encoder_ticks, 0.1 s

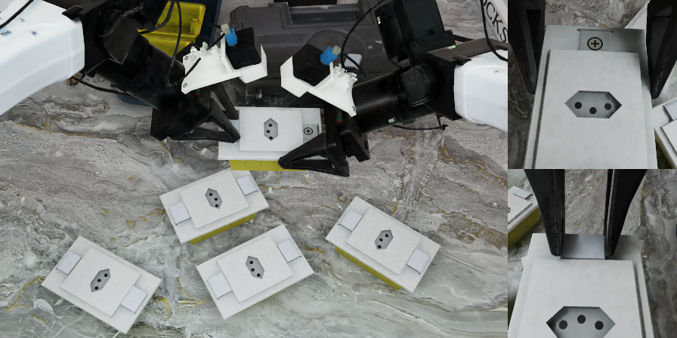R joints 20 99 67 -28 -55 -55, 319 -45 153, -1 87 -49, 100 1 -1, 77. L joints -26 103 86 -50 39 53, 318 26 171, -2 -70 -72, -100 -2 5, 26. Camera -110 3 746, 54 -1 -84, -1 -100 1
2276,3177,2810,1734,1418,1424,77,1747,3221,3028,1474,2494,2649,26

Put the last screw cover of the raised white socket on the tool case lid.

2277,3177,2804,1721,1449,1418,36,1749,3211,3058,1461,2509,2642,0
